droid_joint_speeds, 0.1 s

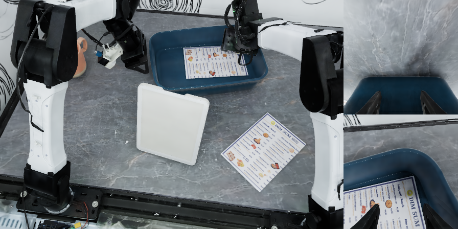R joints 22 131 99 -20 11 21, 550 -117 63, 64 4 -77, -2 -100 -7, 64. L joints -11 125 99 -56 18 -115, 432 170 61, 6 -34 -94, 97 23 -1, 55. Camera -141 9 708, 52 7 -85, 13 -99 0

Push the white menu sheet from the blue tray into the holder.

[-0.04, 0.04, -0.15, 0.19, -0.02, -0.03, 0.29, 0.00, 0.00, 0.00, 0.00, 0.00, 0.00, 0.39]
